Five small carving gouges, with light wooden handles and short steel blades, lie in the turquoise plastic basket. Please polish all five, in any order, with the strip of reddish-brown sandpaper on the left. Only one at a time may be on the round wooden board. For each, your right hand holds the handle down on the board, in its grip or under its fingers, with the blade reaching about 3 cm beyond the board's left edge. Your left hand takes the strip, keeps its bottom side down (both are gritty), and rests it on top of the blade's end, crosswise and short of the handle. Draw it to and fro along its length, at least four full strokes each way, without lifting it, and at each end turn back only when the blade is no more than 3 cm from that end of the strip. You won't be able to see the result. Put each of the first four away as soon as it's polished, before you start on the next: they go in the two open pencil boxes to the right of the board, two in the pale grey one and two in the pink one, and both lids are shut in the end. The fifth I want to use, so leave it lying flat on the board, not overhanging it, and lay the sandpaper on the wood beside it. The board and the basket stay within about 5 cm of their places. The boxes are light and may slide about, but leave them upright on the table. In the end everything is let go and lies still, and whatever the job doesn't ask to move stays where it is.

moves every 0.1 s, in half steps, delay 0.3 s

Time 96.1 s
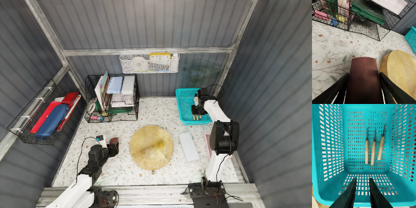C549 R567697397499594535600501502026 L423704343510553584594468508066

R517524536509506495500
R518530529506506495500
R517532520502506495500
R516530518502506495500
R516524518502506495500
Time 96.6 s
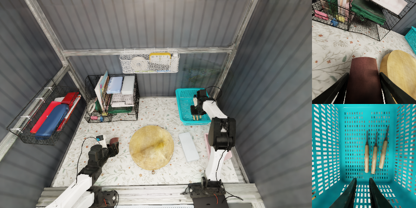C549 R568703402498593538600502502026 L423704343510553584594468508066

R517524516502508495500
R516524514502508495500
R516526514502508495500
R517520511502506495500
R517514511502506495500
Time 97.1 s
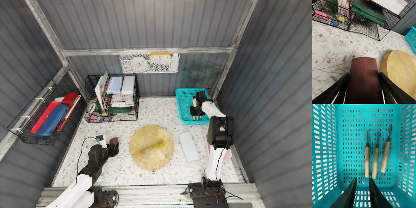C549 R568708404497592538600502502026 L423704343510553584594468508066

R516510510502506495500
R516508510502508495500
R518508509500508496500
R517508507500506496500
R515506508500506496500
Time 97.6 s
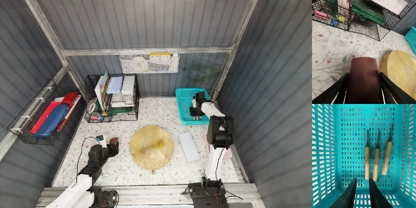C549 R568710404497592539600502502026 L423704343510553584594468508066

R513500507502506495500
R508496507
R506492508
R503494505
R500494504
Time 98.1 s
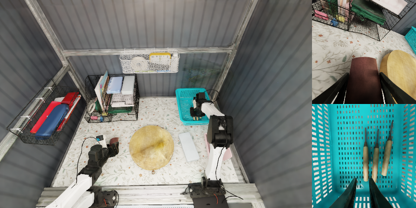C549 R569711405499593538600501500026 L423704343510553584594468508066

R500494504
R497494504
R497496504
hold
hold
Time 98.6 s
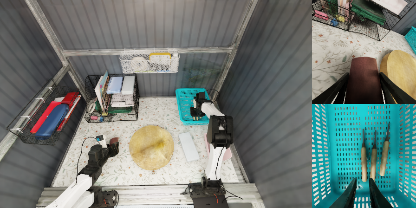C549 R570711405501592538600500499026 L423704343510553584594468508066

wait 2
R500518500498496501500
R502532499498494501500
R502540499498492501500
R502542495498494501500
R503542492
R502538490
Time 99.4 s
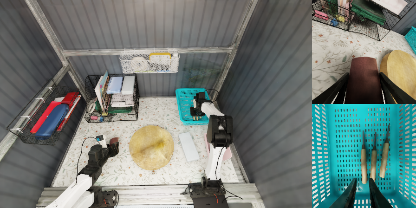C549 R570712406501592539600500499026 L423704343510553584594468508066

R502532490
R501530488
R502530487
R502536486
R502538486495496503500
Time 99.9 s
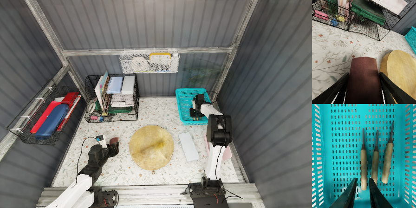C549 R570716407501592540600499500026 L423704343510553584594468508066

R502532486495496503500
R502524487
R502518486
R500518487
R499518485
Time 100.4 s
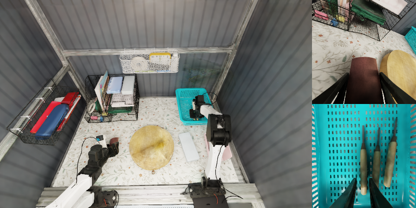C549 R570719407501592540600499500026 L423704343510553584594468508066

R499518485
R500516487
R500510491
R500504496
hold
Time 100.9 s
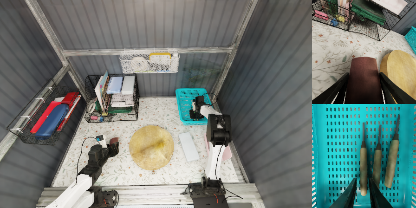C549 R570720406500592539600500501026 L423704343510553584594468508066

hold
hold
R500500500500500500475
R500500500500500500475
R500500500500500500487
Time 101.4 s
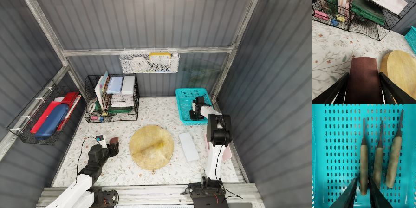C549 R570721405499592538600500502026 L423704343510553584594468508066

R500500500500502500487
R500500500502502499487
R501470497
R502440495
R502412490
R503408492
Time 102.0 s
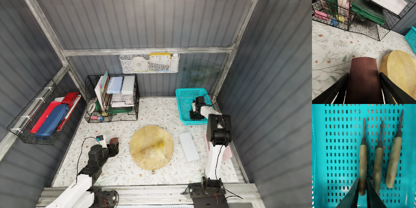C549 R570721406499592539600500502014 L423704343510553584594468508066

R504386495
R504374495506502499490
R503364494506500499490
R503384494506500499490
R505386479504494500490
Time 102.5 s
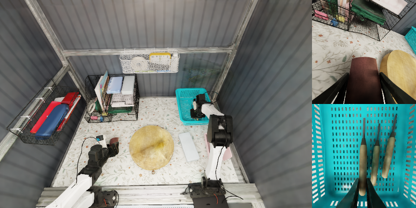C549 R570714404499593536600501502014 L423704343510553584594468508066

R505390466502486499490
R504380460502480499490
R500394470506484499490
R477404460507474501490
R457416448505464502490
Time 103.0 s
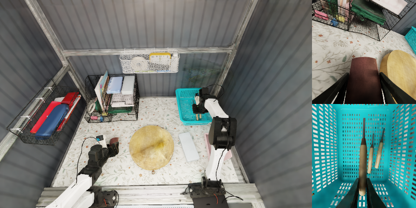C549 R571699402498593536600501505014 L423704343510553584594468508066

R455430449503466501490
R437446449503464501490
R419466450501462502490
R405478448501458502490
R403478449502458504490
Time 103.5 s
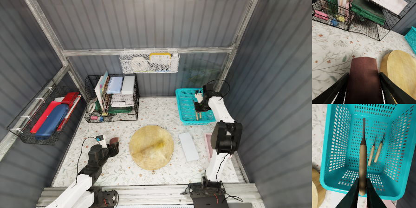C549 R569687397493593537598500519014 L423704343510553584594468508066

R407474452504460503490
R406470454506462503490
R432468466506472503490
R432472466506472503490
R428472466506470503490
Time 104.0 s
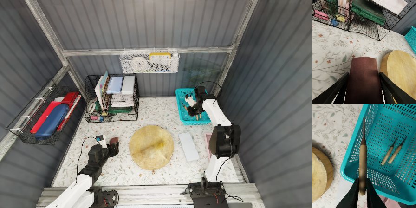C549 R553688389484594531591502542014 L423704343510553584594468508066

R414476457506466503490
R430472466507472505490
R430472466507472505490
R429472467509470504490
R416474460509466504490
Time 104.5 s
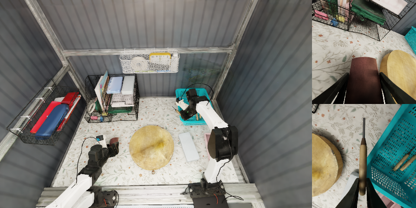C549 R540689383478594526582503558014 L423704343510553584594468508066

R430472465507472505490
R430470466507472505490
R430472466507470505490
R418474460507466505490
R430474466505472506490
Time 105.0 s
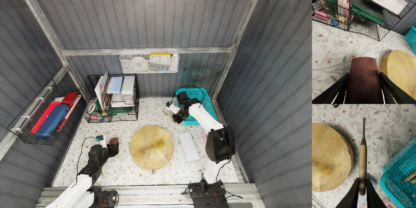C549 R527690377473594522570504572014 L423704343510553584594468508066

R430476466505472506490
R429478467505472506490
R415482463505466506490
R429482472504472507490
R428484475503470505490
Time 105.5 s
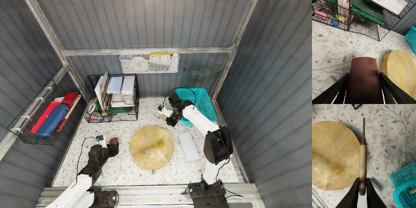C549 R515689371469593517557504582014 L423704343510553584594468508066

R424486476503470505490
R416488469503466505490
R407496456501460506490
R408502453501458506490
R419502461501462506490
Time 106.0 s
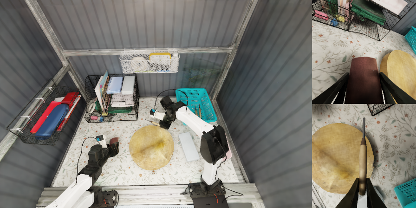C549 R502690366465593512541503591014 L423704343510553584594468508066

R422510464501464506490
R423516466501464506490
R420524463502464508490
R436514473502472508490
R439520473502472508490
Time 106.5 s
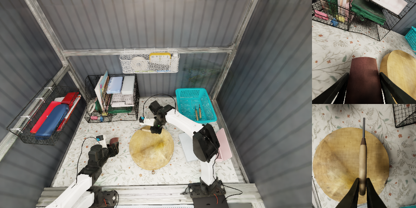C549 R488695359464593502519505598014 L423704343510553584594468508066

R441528474502470508490
R440534473502468508490
R451538476502476508490
R465536485502484508490
R479522491501492506490 L519500501
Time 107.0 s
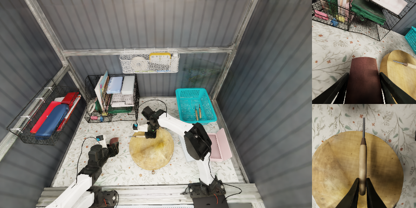C549 R478704354464593495502506600014 L423704343510553584594468508066

R484512490498494505490 L533500503
R487500489498496505490 L540498504
R489496488497496504490 L522490507504496498490
R490496485497496504490 L511482512508492498490
R490494485497496504490 L512480514508492498490
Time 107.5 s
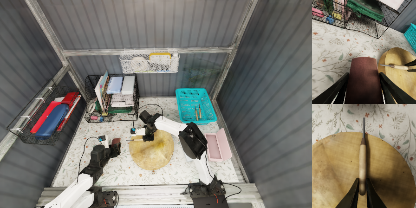C549 R474711353462592494495504600014 L427706343513555583595469506066

R493494486 L519482515508494498490
R494494489 L516480514506494499490
R498496492 L514476518508494498490
R501494497 L516474517508494498490
R502496499 L515480515507494496490
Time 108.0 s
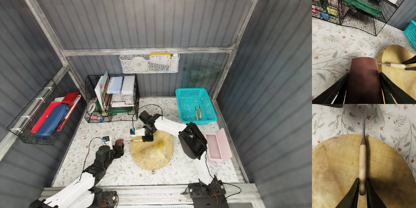C549 R473711352461592493494505600014 L432707342512555582595470506066

R500494500 L509482513507494496490
R500494500 L503480514507494496490
R500494500 L502480512508496498490
R500494500 L502480512506498499490
R500494500 L503482510506498499490
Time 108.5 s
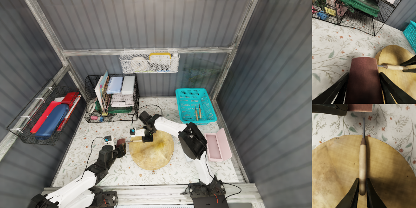C549 R473711351461592492493505600014 L434706343512555583595469507066

R500494500 L503482510505498497490
R500494500 L502486508
R501494502 L501490506
R501496502 L502494504
R501494502
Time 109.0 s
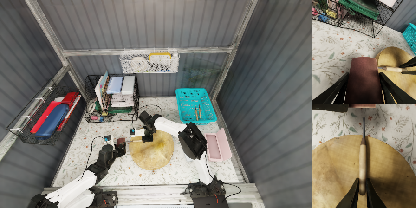C549 R473711351461592492493505600014 L434705344511553584595469507066

R501494502
R501496502
R501496502
hold
hold
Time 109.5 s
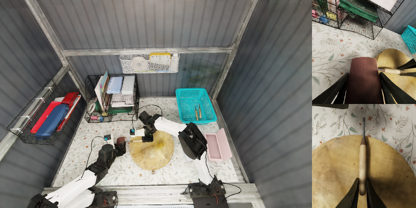C549 R473711351461592492493505600014 L434704344511552585594468507066

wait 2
R496512500 L497504529498494501490
R491524500 L493506560496488502490
R491524500 L492498558500488500490
R493528499 L487502566504488498490
R493532499 L483502570507486496490
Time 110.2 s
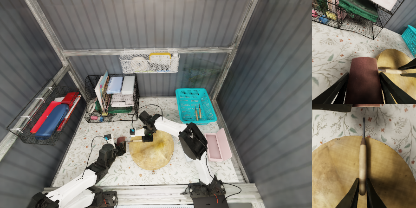C549 R473710351460591493493505600014 L435704346510553584595468508066

R496532500 L485506562505488497490
R506544495495500491490 L496520552505494497490
R517558489492502484490 L500528543505496497490
R533578481487502475490 L495530543
R548596475482502466490 L489518540502494499490
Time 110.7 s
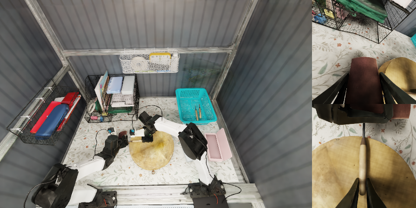C549 R472711351460591493493504600014 L434709358505556583594470515066

R546594476483502468490 L495520491496502500490
R544594477484502470490 L503526449489508501490
R543594475482502471490 L507530422488512502490
R543594475482502471490 L509530401486516503490
R543594475482502471490 L511530392486518503490
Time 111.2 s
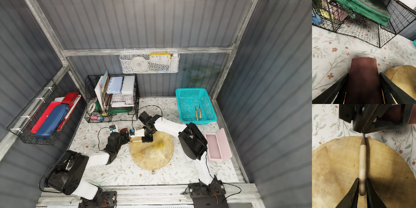C549 R472711351460591493493504600014 L435712365503553584593468517066

R544594477484502470490 L506536404484516504490
R544594477484502470490 L501538402484516504490
R543594475483502468490 L499538399482516505490
R543592475482502471490 L496538407483516507490
R543592475482502471490 L495530460488506506490
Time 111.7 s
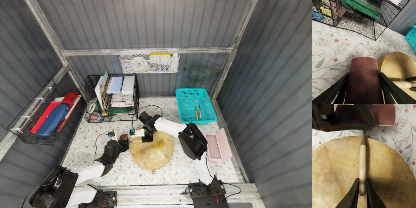C549 R472711351460591493493504600014 L437710352510552585594467509066

R543594475482502471490 L489526510491496505490
R543594475482502471490 L489526535494492505490
R543594475484502470490 L492516549495492503490
R544594477484502470490 L488522547493492504490
R544594477484502470490 L487522548494492501490
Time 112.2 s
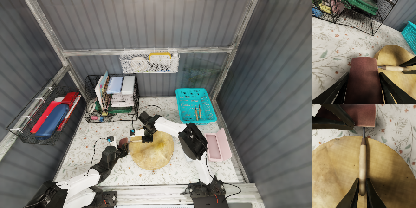C549 R472711351459591493493504600014 L437710346513552584594468506066

R543594475482502471490 L485522549494492501490
R543594475484502470490 L485522549494492501490
R543594475484502470490 L483522550492492502490
R543594475484502470490 L481522550492492502490
R543594475484500470490 L489526501489500501490
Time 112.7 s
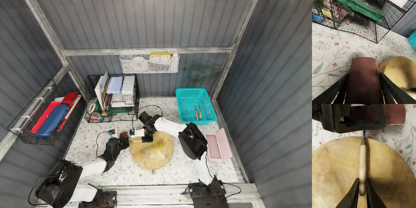C549 R472711351459591493493505600014 L436710358506552585594468513066

R543594475484500470490 L499530451488508502490
R543594475484502470490 L507534419485514501490
R543594475484502470490 L506532400486516503490
R543594475484502470490 L511530392484518504490
R543594475484502470490 L506534404484516504490
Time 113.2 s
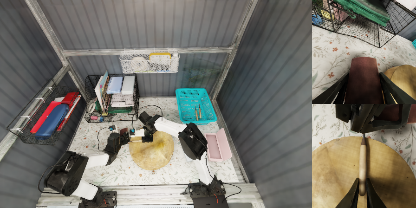C549 R472711351459591493493505600014 L435711364503553585593468516066

R543594475484502470490 L502536404484516504490
R543594475484502470490 L497538400483516507490
R543594475484502470490 L497536409483516507490
R543594475484502470490 L495530460489506506490
R543594475484502470490 L489526510494496505490
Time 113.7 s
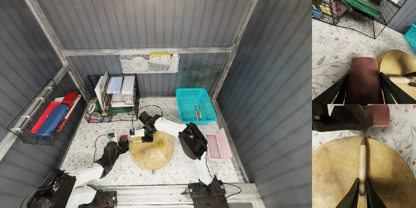C549 R472711351459591493493504600014 L437710349511553584594467508066

R543594475484502470490 L489528535494492505490
R543592475484502470490 L489516549495492503490
R543594475484502470490 L488520547492492502490
R543594475484500470490 L487522548492492502490
R543594475484500470490 L488520549494492501490
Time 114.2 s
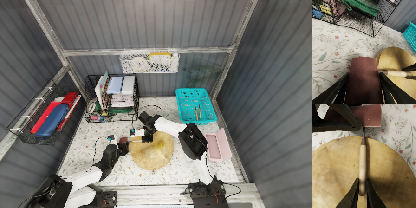C549 R472711351459591493493505600014 L437710348511552585594468508066

R543594475484500470490 L485522549494492501490
R543594475484500470490 L482524548494492501490
R543594475484500470490 L480524549492492502490
R543594475484500470490 L489528501489500501490
R543594475484500470490 L502530452486508503490
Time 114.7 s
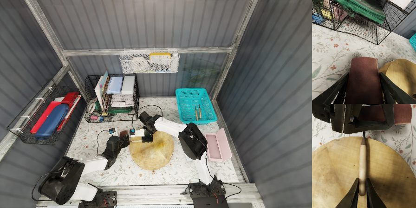C549 R472711351459591493494505600014 L436710361504552585594468515066

R543594475484500470490 L507534419483514502490
R543594475484500470490 L508532399484516504490
R543594475484500470490 L510532389484520504490
R543594475484500470490 L506534404484516504490
R543594475484502470490 L501536402484516504490
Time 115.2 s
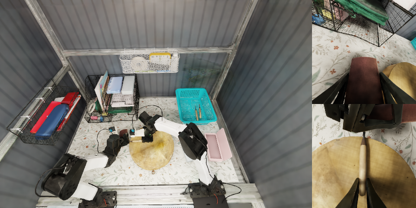C549 R472711351459591493493505600014 L435711361504552585593468515066

R543594475484502470490 L497536400483516507490
R543594475484502470490 L496536410485514506490
R543594475484502470490 L494530463489506506490
R543594475484502470490 L490528512492496506490
R543594475484502470490 L490526537494492505490
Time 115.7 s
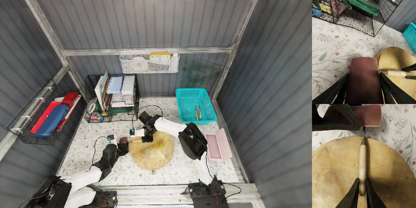C549 R472711351459591493493505600014 L437710346513552584594467506066

R543594475484500470490 L492516549496492502490
R543594475484500470490 L488522547495492503490
R543594475484500470490 L487522548494494501490
R544594477484500470490 L487522548492494502490
R544594477484500470490 L484524547492494502490
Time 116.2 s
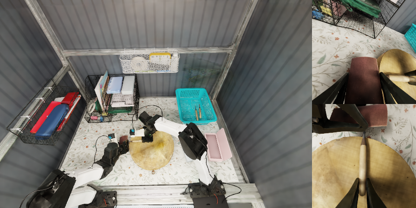C549 R472711351459591493494505600014 L437710351509552585594468510066

R544594477484500470490 L484524547492494502490
R543594475484500470490 L482524548492492502490
R543594475484500470490 L491528500488500504490
R543594475484500470490 L502530452486508503490
R543594475484500470490 L506534420483514502490
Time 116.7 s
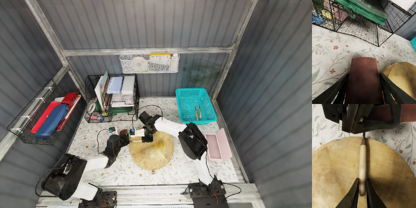C549 R472711351459591493494505600014 L435711363503552585593468516066

R543594475484500470490 L507532397483518502490
R543594475484500470490 L511532388484520504490
R543594475484500470490 L508534403484516504490
R543594475484500470490 L504534403483516507490
R543594475484500470490 L496534403485516506490
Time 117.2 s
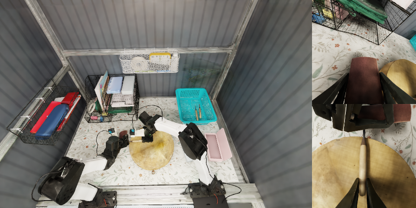C549 R472711351459591493493505600014 L435711358506552585594467514066

R543594475484500470490 L494536411485514506490
R543594475484500470490 L491530462489506506490
R543594475484500470490 L492528511492498506490
R543594475484500470490 L492526536494494505490
R543594475484500470490 L493516551497492504490
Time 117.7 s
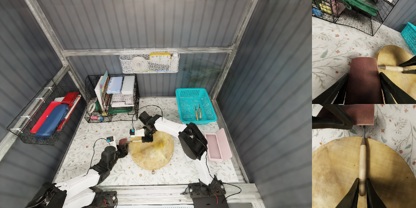C549 R472711351459591493493505600014 L437709344514552584594466505066

R543594475484500470490 L489520549495492503490
R543594475484500470490 L488522547493492504490
R543594475484500470490 L487522548492494502490
R543594475484500470490 L484524547492494502490
R544594477486500469490 L482526548492492502490
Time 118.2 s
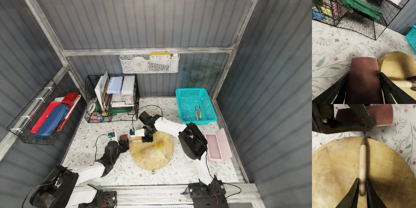C549 R472711351459591493494505600014 L437710353508552585594468511066

R544594477486500469490 L482526548492492502490
R543594475486500469490 L491528500488500502490
R544594477486500469490 L501530450486508503490
R543594475486500469490 L505532419483514502490
R543594475484500470490 L507534397483516502490
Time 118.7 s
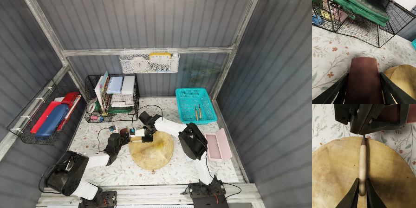C549 R472711351459591493494505600014 L435711365503552585593468517066

R543594475484500470490 L510534389484520504490
R543594475484500470490 L507534406484516504490
R543594475484500470490 L501534407484516504490
R543594475483500468490 L499534412483516507490
R543594475484500470490 L497534412485516506490
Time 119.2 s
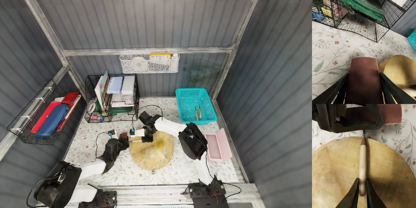C549 R472711351459591493493505600014 L436710354508552585594467511066

R543594475484500470490 L496536432485512506490
R543594475484500470490 L491530457488506506490
R543594475484500470490 L489522474489502508490
R543594475484500470490 L486510482492500506490
R543594475484500470490 L486502487496498505490
